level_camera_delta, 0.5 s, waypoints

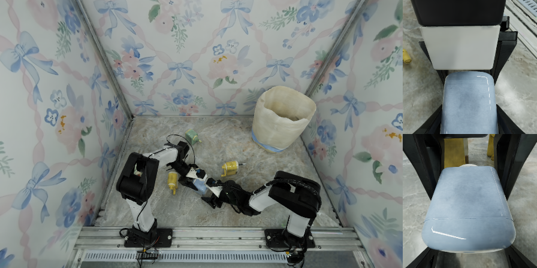R 28 862 324, -76 52 40, 47 1 88, 77. L -18 817 348, 63 70 -34, -48 0 -88, 54. Camera 882, 0 78 63, 100 0 0

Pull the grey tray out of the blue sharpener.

R500499500500500500462 L500500500500500500486
